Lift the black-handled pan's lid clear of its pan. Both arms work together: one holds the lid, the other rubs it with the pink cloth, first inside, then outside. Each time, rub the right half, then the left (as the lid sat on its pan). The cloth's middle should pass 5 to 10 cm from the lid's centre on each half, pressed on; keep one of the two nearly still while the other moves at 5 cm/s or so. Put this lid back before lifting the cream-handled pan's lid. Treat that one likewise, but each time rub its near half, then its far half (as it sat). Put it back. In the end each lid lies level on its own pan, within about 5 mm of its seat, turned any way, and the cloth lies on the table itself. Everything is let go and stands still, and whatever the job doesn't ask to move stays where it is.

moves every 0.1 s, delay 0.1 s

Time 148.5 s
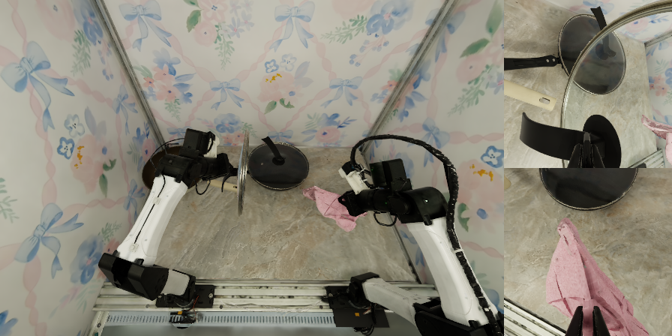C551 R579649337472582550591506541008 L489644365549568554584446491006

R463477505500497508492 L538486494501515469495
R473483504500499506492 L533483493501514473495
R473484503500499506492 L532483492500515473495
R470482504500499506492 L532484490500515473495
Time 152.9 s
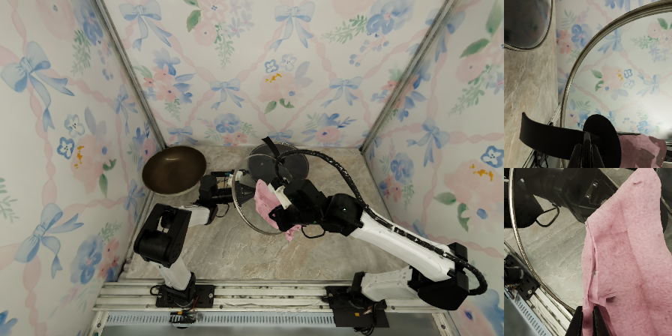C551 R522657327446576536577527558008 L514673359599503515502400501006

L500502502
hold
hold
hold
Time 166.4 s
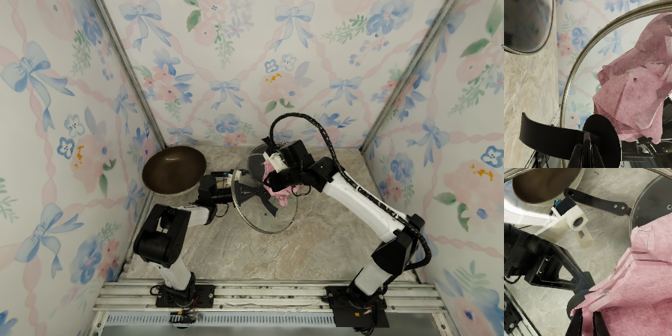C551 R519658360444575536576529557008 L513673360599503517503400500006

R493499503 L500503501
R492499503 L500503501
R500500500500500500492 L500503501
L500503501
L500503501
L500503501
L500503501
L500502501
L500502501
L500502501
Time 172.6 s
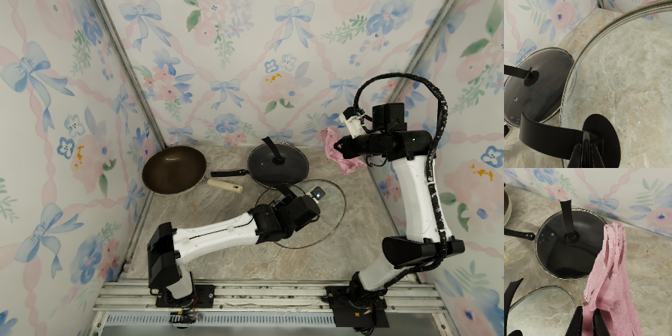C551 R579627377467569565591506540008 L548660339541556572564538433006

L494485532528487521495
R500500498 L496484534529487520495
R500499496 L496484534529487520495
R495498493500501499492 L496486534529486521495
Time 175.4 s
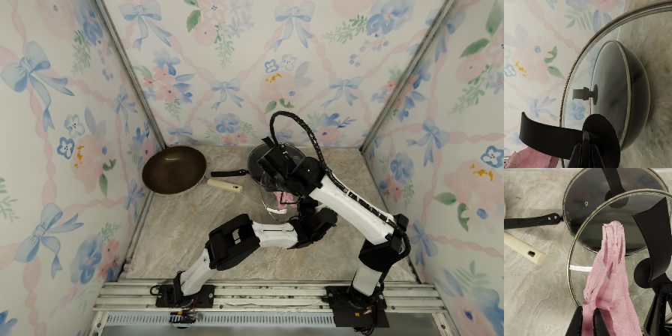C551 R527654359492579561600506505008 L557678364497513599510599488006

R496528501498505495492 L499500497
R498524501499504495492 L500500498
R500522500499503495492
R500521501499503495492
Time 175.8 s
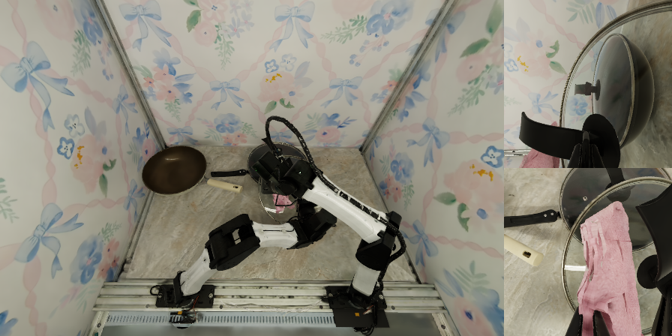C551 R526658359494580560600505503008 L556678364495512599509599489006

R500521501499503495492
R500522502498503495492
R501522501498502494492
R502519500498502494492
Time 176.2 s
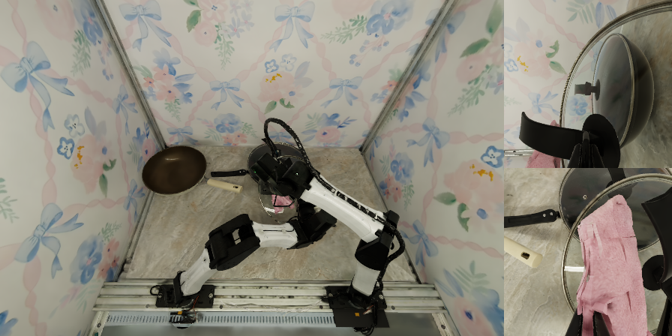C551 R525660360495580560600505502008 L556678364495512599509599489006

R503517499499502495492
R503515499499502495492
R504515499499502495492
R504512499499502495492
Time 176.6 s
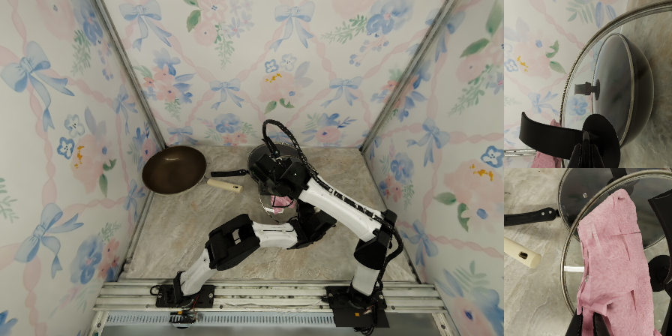C551 R525661360495580560600505502008 L556678364495512599509599489006

R503511499499502496492
R502508499499501497492
R502507498499501497492
R502505499
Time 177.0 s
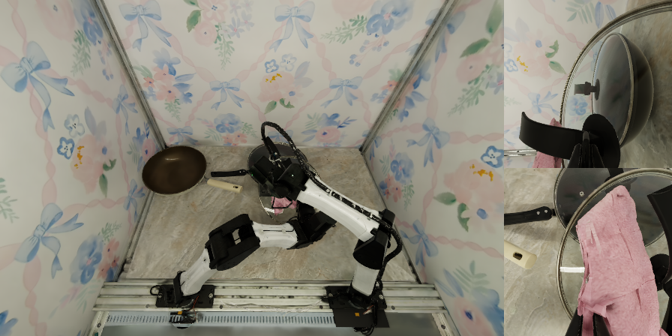C551 R525663360498580560600502500008 L556678364495512599509599488006

R501505498
R502504498
R501503498
R501503498
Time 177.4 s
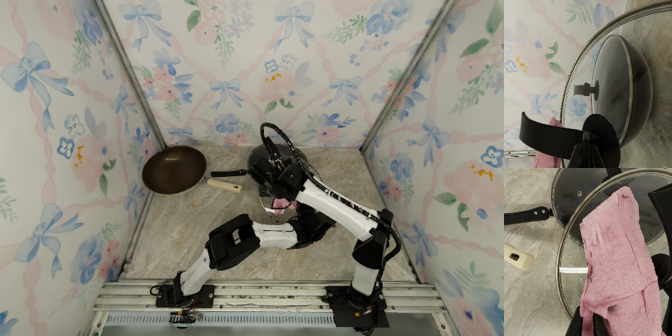C551 R525664360500580560600501499008 L556678364496512599509599488006

R501502498
R500502499
hold
hold
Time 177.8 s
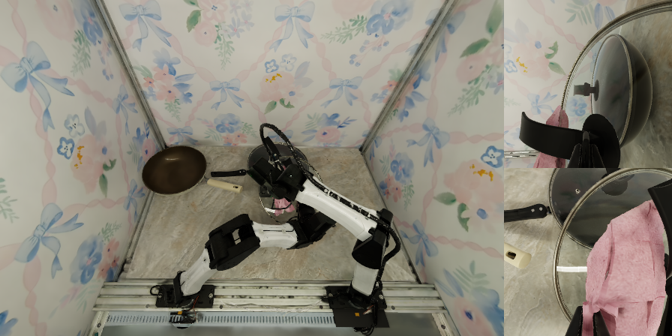C551 R526664360501580559600500499008 L556678364496512599509599488006

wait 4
R498502500
R496504500
R495504500
R494507501
R492509501
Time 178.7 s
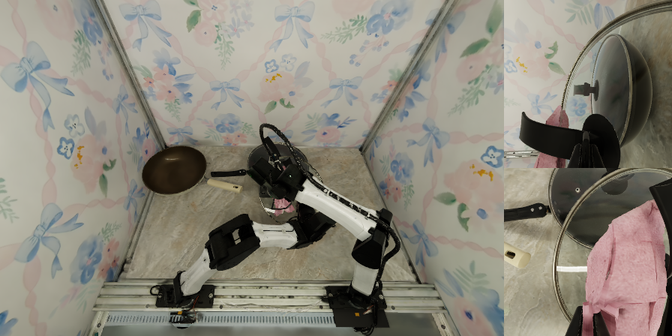C551 R526665360501581559600499499008 L556678364496512599509599488006

R492508501
R491510502
R491512503
R492511503
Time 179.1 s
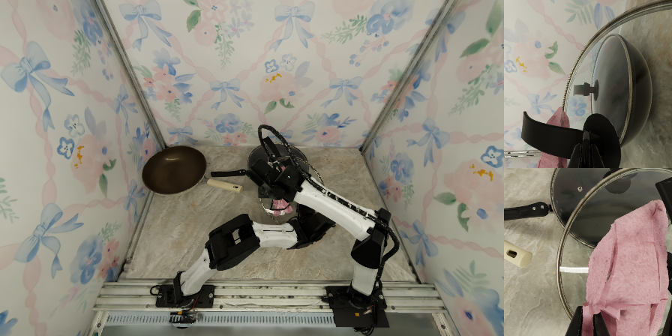C551 R524666360500581559600500500008 L556678364496512599509599488006

R492512503
R492512503
R493511502
R493513503499500501492
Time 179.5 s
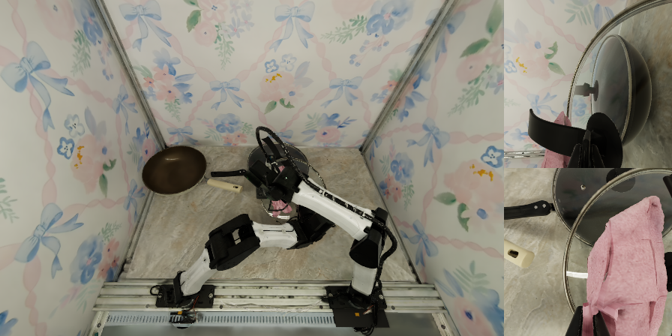C551 R523667360500580559600500500008 L557678364496513599509599488006

R500500500500500500492
R500500500
R502497500
R501494501
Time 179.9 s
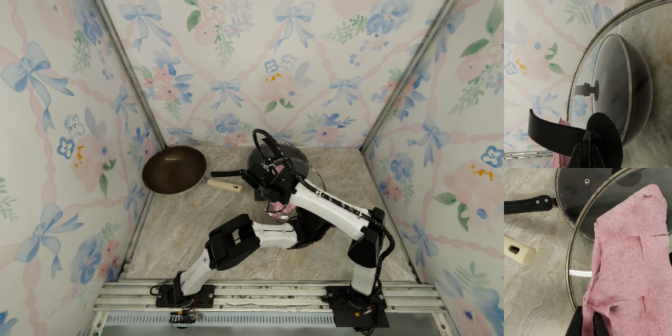C551 R522669359500581558600500501008 L556678364496512599507599488006

R501494502
R501494502
R500494502
R500494502
R497493507
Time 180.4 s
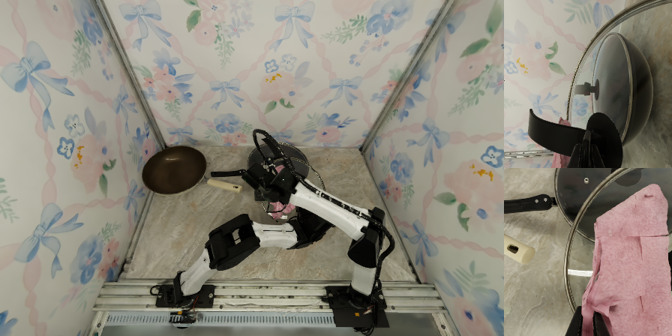C551 R522669359500581558600499501008 L556678364495512599507599488006

R492494512
R487496515
R486499515
R488502508
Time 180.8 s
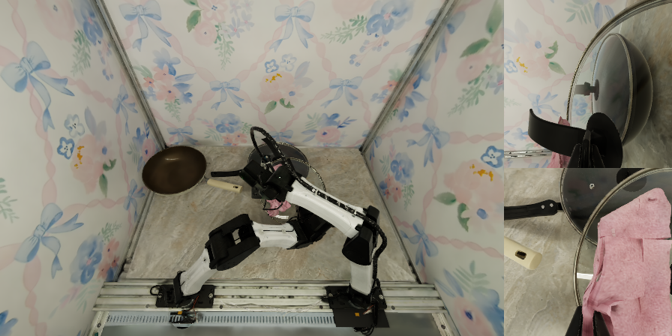C551 R518669362499581559600500501008 L556678364495512599508599488006

R489501501
R492502494
R493503492
R497506489
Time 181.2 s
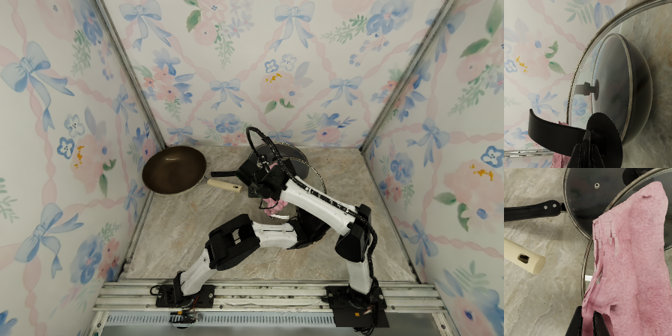C551 R515671362499581558600500501008 L556678364495512599509599488006

R502509488
R508507489
R511499489502501503492
R515497490502501503492
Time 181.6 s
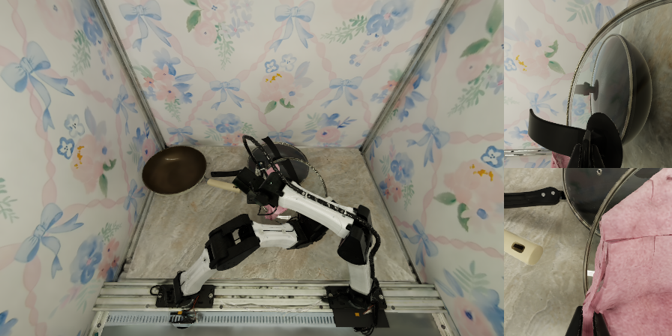C551 R516675359501581558600499501008 L556678364496512599511599488006

R516500490
R517500494
R518499498
R517497504
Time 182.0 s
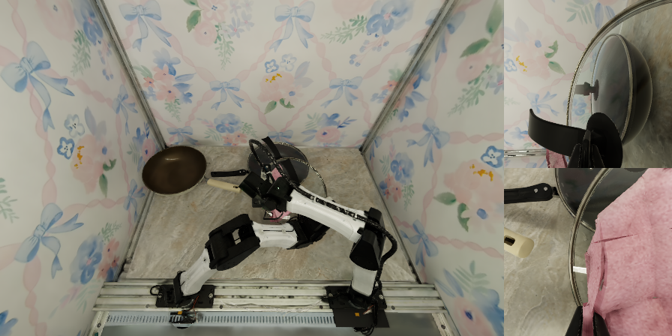C551 R520676356499581559600501501008 L556678364496512599509599488006

R516495508
R515494512
R513493514
R509491515
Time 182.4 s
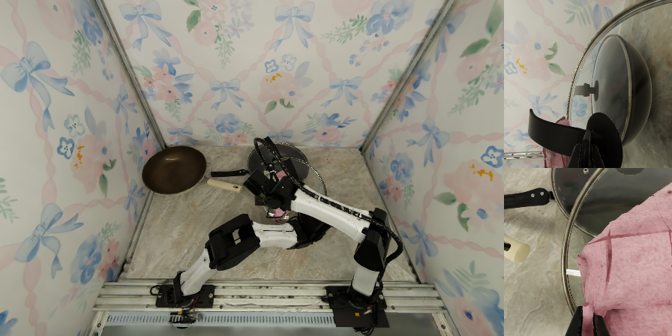C551 R522676359498581559600502500008 L557678364497513599508599487006

R505488518 L498499500
R501489518 L498499500
R498495517500499496492 L498500500
R493498513500499496492 L498500500
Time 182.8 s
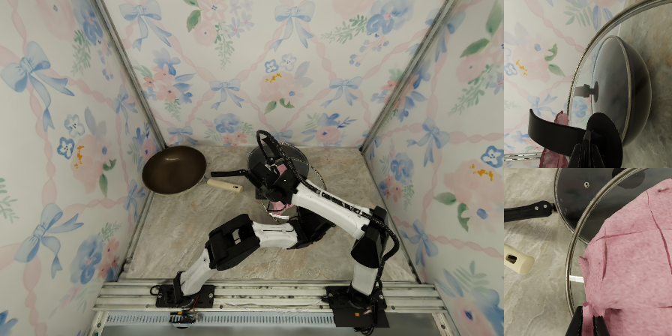C551 R521672364497580560600504500008 L557678364497513599508599488006

R491498511500499497492
R494498508
R495501504
R495502500
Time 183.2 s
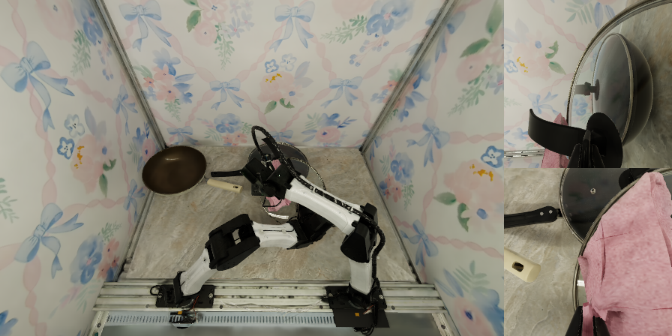C551 R519672366498581559600502500008 L556678364495512599509599488006

R493502499
R494503498
R493503496
R493504494
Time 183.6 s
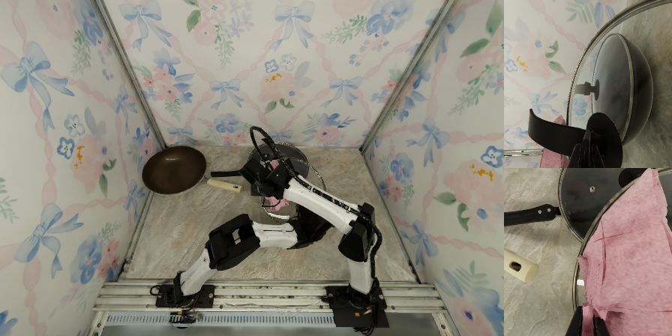C551 R518672366499581559600501500008 L556678364495512599509599488006

R494505493
R496506495
R497505497
R497504498
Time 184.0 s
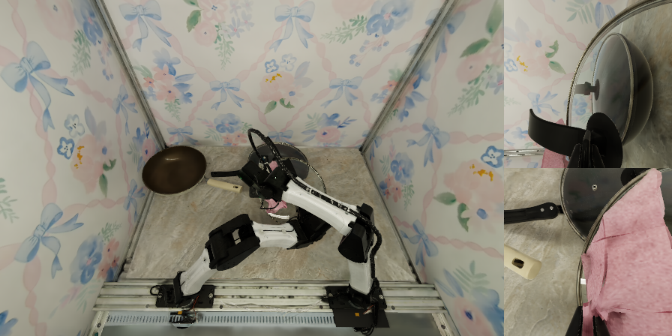C551 R517673365499580560600501500008 L556678364495512599509599488006

R497504498
R500500500
hold
hold
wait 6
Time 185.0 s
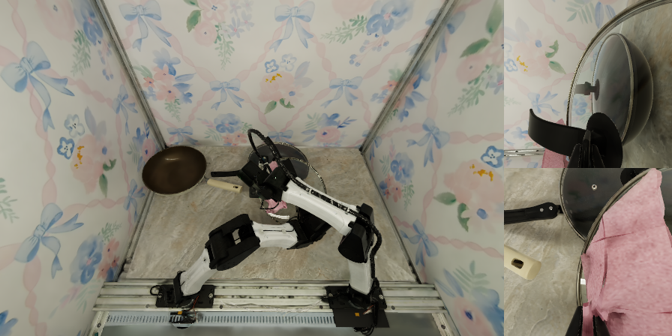C551 R517673365500580560600501500008 L556678364495512599509599488006

hold
hold
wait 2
R505500499
R511501498
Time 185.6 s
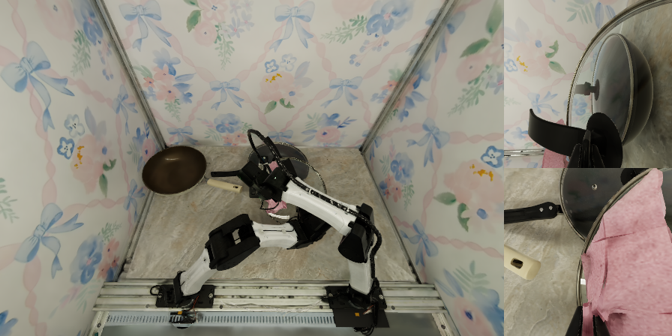C551 R517673365500580560600501500008 L556678364495512599509599488006

R515502496
R516502495
R516502495
R517503494
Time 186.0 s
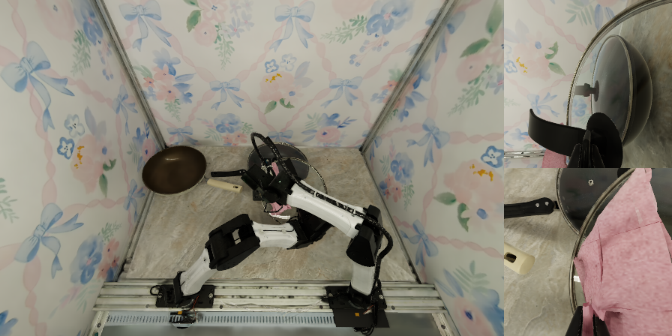C551 R521674362498580560600501502008 L557678364497512599510599488006

R516504491
R516506490
R512507488
R509508486
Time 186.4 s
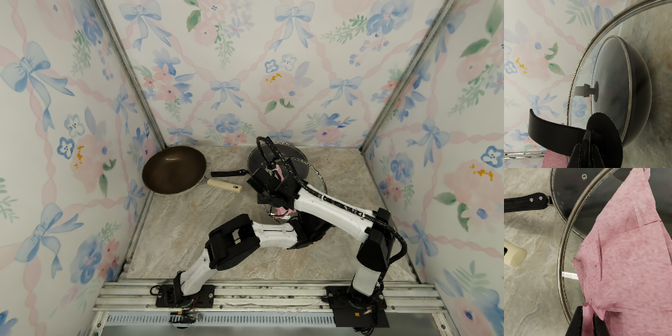C551 R524675360497579561600502502008 L557678364497513599509599488006

R503509485499502498492
R500510484499503498492
R495508489498503498492
R492506493498503498492
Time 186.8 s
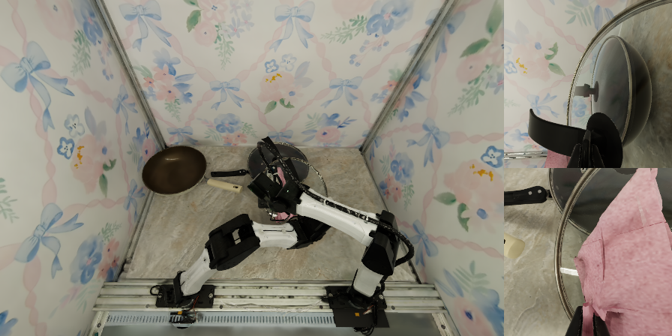C551 R524676356496579561600503502008 L557678364497512599509599488006

R491503500498503498492
R488501506499503498492
R490499510499502498492
R493498514499502498492
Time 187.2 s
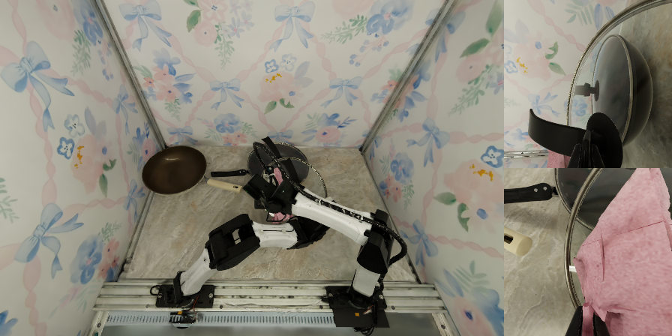C551 R521676356497580560600503502008 L556678364496512599509599488006

R498498515499502498492
R500498514
R503499514
R503500511
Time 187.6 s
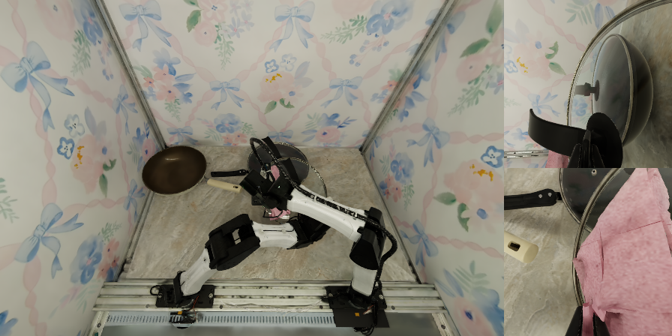C551 R519675359497580560600503501008 L556678364496512599509599488006

R503501511
R504501512
R505500514
R506500515
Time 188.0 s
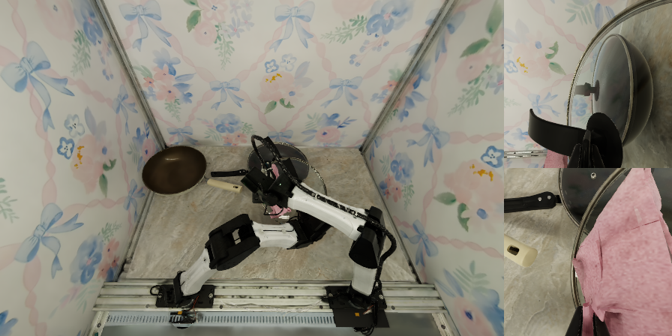C551 R519675361497580559600503502008 L556678364496512599509599488006

R505501512
R503502510
R502502508
R502503509501502498492
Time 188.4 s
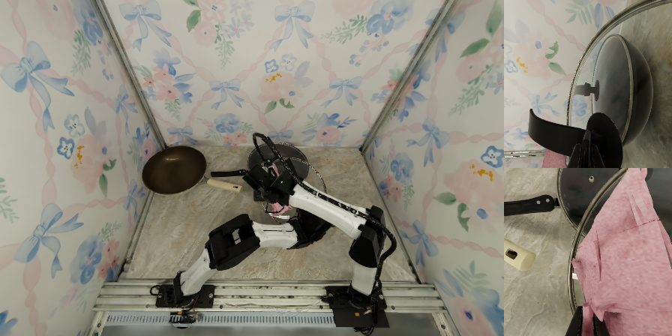C551 R520674362497581559600503502008 L556678364496512599509599488006

R500500500500500500492
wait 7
R500493498
R499486495499500501492
R501469489499499503492
R503454483498499504492
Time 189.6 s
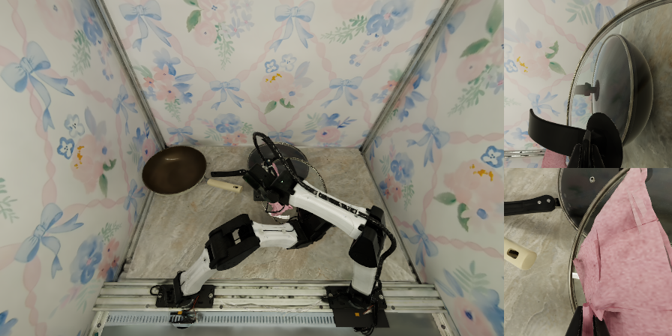C551 R520671362496581559600504503008 L556678364495512599509599489006

R511440478498498507492
R519431474497498509492 L502502500
R529434476497497511492 L502502500
R536435480498497513492 L502502500
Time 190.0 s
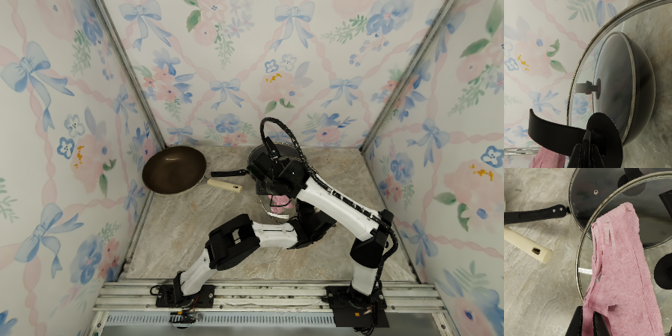C551 R521657358489581557599510505008 L556677364494512599509599489006

R542449492498496512492 L502502500
R542461504498495510492 L502502500
R538472510498494508492 L502502500
R533479513498492507492 L502501500
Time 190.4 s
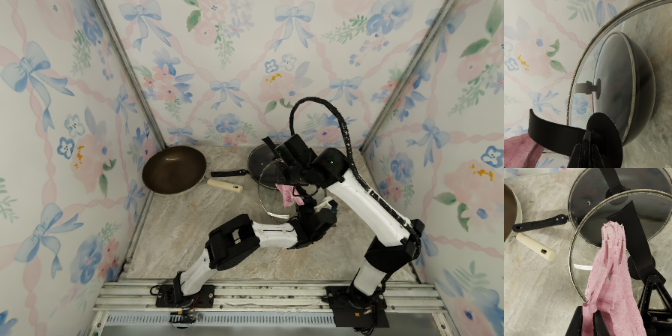C551 R537643359480581554598522503008 L556677364494512599509599489006

R531481513499491507492 L502502500
R532479514501491508492 L502502500
R523478508503492507492
R523477508504492507492
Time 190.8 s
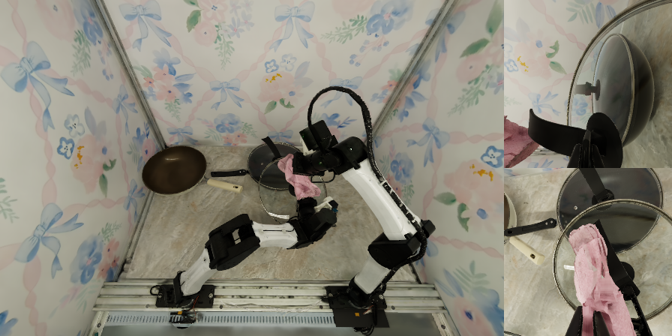C551 R547643366476583550597526504008 L556678364495512599509599488006

R524478510505491507492
R529479514505491508492
R524480511505493507492
R521481510506492507492
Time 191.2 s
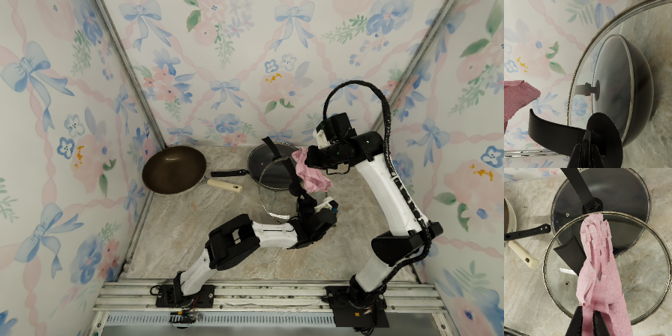C551 R559642372471582549595530506008 L556678364496512599509599488006

R521483511506491508492
R525485514505490509492
R524493519504491509492
R515501519502490509492
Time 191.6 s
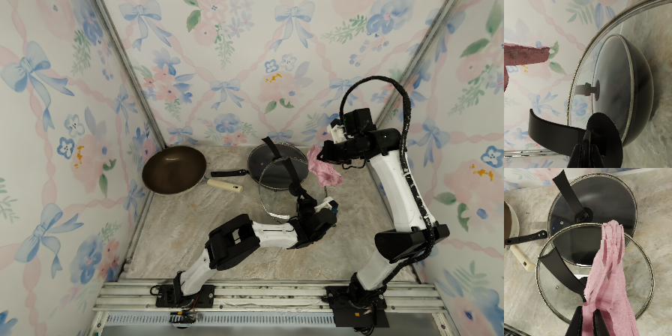C551 R571640377464579549593536509008 L556678364496512599509599488006

R496516516496489509492
R484524515493489509492
R481518511494491507492
R481515506494493506492
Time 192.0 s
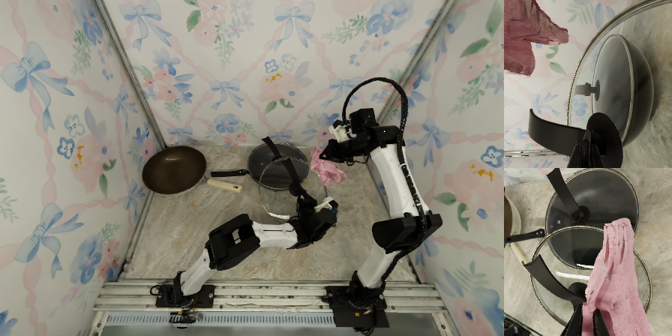C551 R572648382457581541590542512008 L556678364496512599509599488006

R482510502495494505492
R483508500496495504492
R483508499496496503492
R483507498496496503492
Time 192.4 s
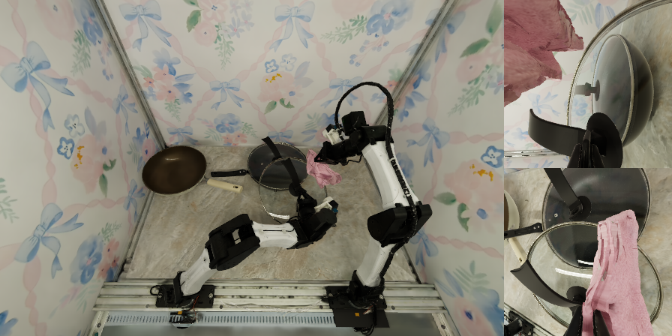C551 R569655384454582533589545511008 L556678364496512599509599488006

R485506498496497503492
R487506498496498503492
R488505497496498503492
R488504496496498503492
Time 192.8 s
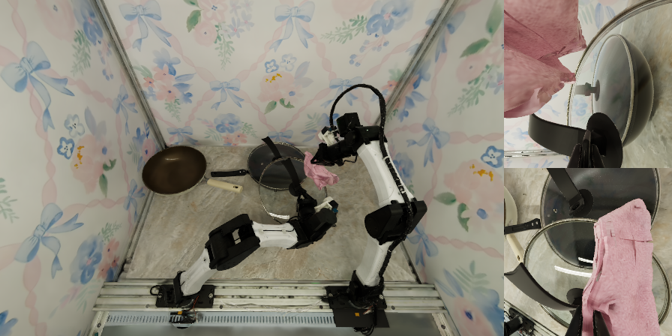C551 R567658384453583530588546511008 L556678364496512599509599488006

R488505496496498502492
R488506496495499502492
R489504496496499502492
R491501496497499502492
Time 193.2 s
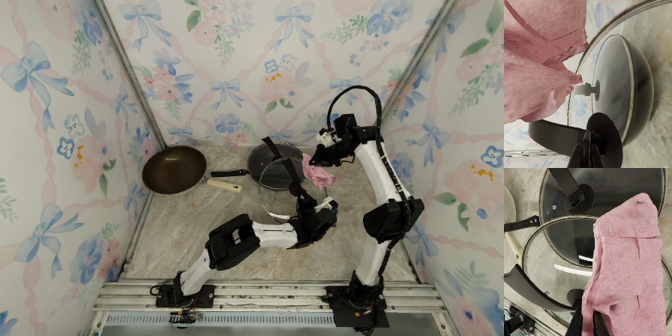C551 R566661384453584527588546510008 L556678364496512599509599488006

R492499497
R493498497
R493498497
R493498497
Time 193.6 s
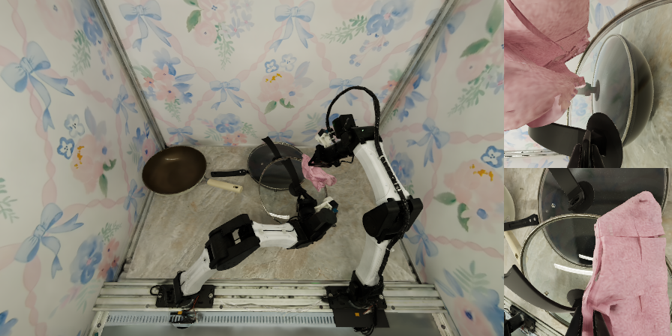C551 R566661384453584526588546510008 L556678364496512599509599488006

R493497498
R495496499
R497496500
R499498500
